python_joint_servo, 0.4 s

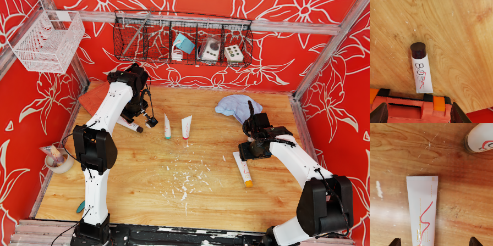R joints 13 92 66 -52 2 0, 321 -242 84, 22 1 -98, 20 -98 4, 66. L joints -11 127 126 -83 -9 112, 441 244 139, 12 14 -98, -84 54 -3, 61. Camera -85 25 883, 56 1 -83, 5 -100 3
right.servo_j([0.225, 1.611, 1.157, -0.905, 0.041, -0.004])
right.gripper.move(0.066)
left.servo_j([-0.186, 2.214, 2.196, -1.454, -0.160, 1.962])
left.gripper.move(0.061)

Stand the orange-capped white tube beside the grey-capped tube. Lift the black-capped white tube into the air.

right.servo_j([0.240, 1.721, 1.301, -1.142, 0.015, 0.020])
left.servo_j([-0.114, 2.338, 2.270, -1.465, -0.046, 1.983])
left.gripper.move(0.060)
